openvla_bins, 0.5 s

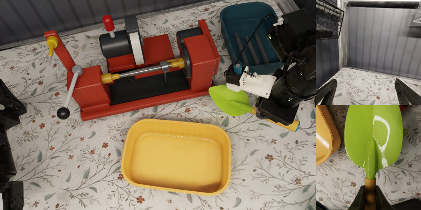R 236 14 559, -8 38 92, 50 -79 37, 18. L -382 -24 534, -43 -85 31, 90 -44 5, 93. Camera 625, -8 -47 -88

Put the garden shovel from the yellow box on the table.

135 145 161 126 128 129 14 128 128 128 128 128 128 255
